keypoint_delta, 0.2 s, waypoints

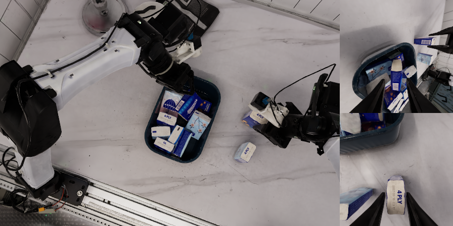R 254 691 129, -41 87 27, 57 1 82, 42. L 39 653 213, 51 81 -28, 63 -58 -52, 44. Camera 751, 0 98 22, 100 0 0

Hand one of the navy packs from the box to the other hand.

R500498500497500499502499507 L508508498498503501504498496
